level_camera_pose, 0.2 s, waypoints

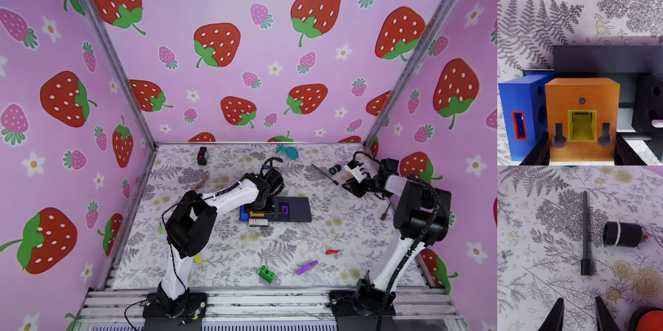R 433 825 576, -44 71 55, 78 -1 63, 29. L 34 814 447, 1 97 24, 100 -1 -2, 56. Camera 883, 0 77 64, 100 0 0
R608706394456571555578499563029 L508703362501597524600499498056

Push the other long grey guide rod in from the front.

R609709397459573555579499561030 L508703362501597524600500498015
